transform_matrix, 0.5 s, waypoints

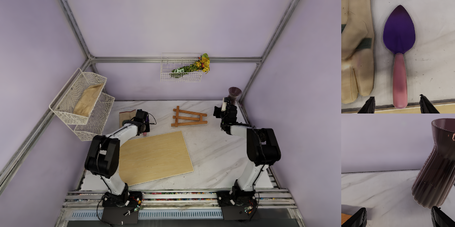R 531 -314 150, 94 -9 -33, -8 -100 4, 77. L 413 236 84, 56 7 -83, 13 -99 0, 51. Camera -124 55 882, 64 -1 -77, -1 -100 1
right matrix: 0.336 -0.083 0.938 0.531 0.013 -0.996 -0.092 -0.314 0.942 0.044 -0.334 0.150; gripper: 0.077
left matrix: 0.822 0.125 0.556 0.413 0.102 -0.992 0.073 0.236 0.561 -0.003 -0.828 0.084; gripper: 0.051

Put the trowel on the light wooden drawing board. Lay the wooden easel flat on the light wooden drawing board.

right matrix: 0.535 -0.117 0.837 0.531 -0.061 -0.993 -0.100 -0.158 0.843 0.002 -0.538 0.135; gripper: 0.064
left matrix: 0.822 0.125 0.555 0.413 0.102 -0.992 0.073 0.236 0.560 -0.004 -0.828 0.084; gripper: 0.050
